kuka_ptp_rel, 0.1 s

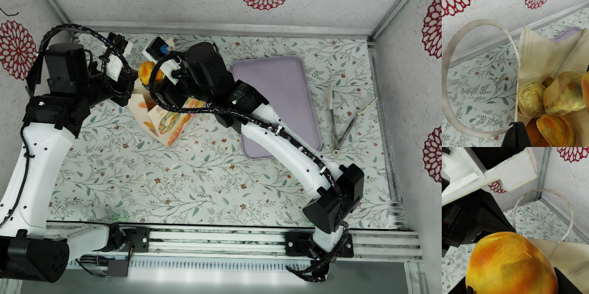R joints 44 115 110 -22 -17 -5, 378 151 310, 40 83 -39, 89 -45 -2, 64. L joints -3 82 76 -35 21 18, 401 222 275, 69 -41 -60, -52 -85 -2, 2. Camera 35 1 874, 29 0 -96, 2 -100 1

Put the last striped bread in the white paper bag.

R: PTP_REL {A1 0.02, A2 -0.30, A3 -2.17, A4 1.93, A5 0.03, A6 -0.07}
R: GRIP(58.3)
L: GRIP(0.0)
